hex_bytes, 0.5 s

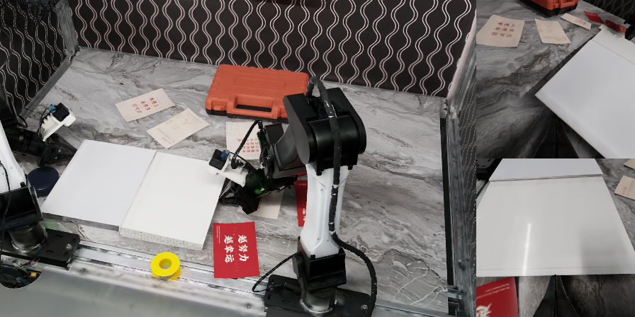R -36 917 813, -74 66 15, 22 3 97, 0. L -406 913 959, 79 56 23, 40 -20 -89, 0. Camera 938, 0 70 72, 100 0 0

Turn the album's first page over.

8607FC7B481FA827F3FE9800800800800800800FFF
